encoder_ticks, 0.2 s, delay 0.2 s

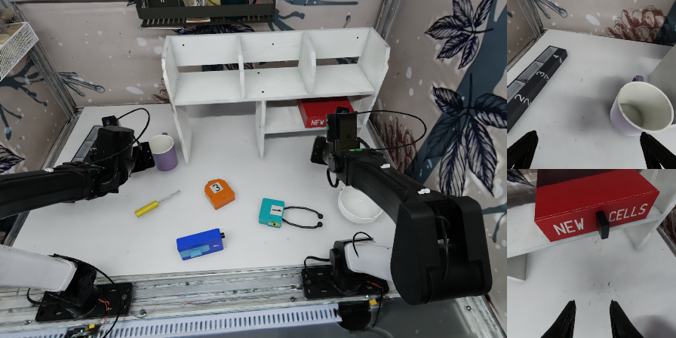R joints 3 60 33 -11 10 14, 323 -316 137, 78 -13 -62, -22 -97 -8, 33. L joints -23 74 34 4 -29 -21, 355 245 129, 83 18 -53, 23 -97 2, 99. Camera -227 -69 712, 65 -5 -76, -8 -100 -1
2088,2734,2424,1920,2162,2212,33,1789,2891,2432,2091,1718,1806,99

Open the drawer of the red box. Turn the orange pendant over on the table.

1904,2799,2396,2172,1923,2005,32,1647,2916,2607,1727,1656,1514,99
